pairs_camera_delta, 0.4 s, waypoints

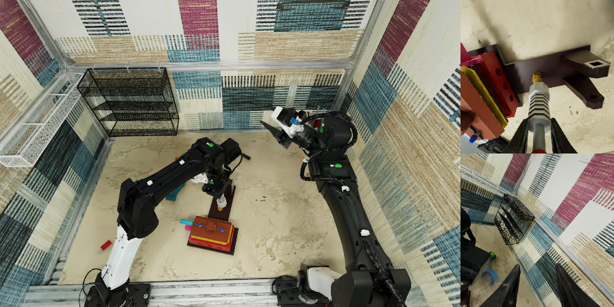R 108 -104 644, -76 -52 39, 55 -84 -6, 43. L -38 146 843, 9 64 77, 42 -72 55, 25. Camera 881, -2 -63 -77

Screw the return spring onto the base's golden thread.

R: grip=-1 | L: position x=-4 y=+9 z=+12 rotation rx=+0.1 ry=-3.4 rz=+1.8 grip=-25
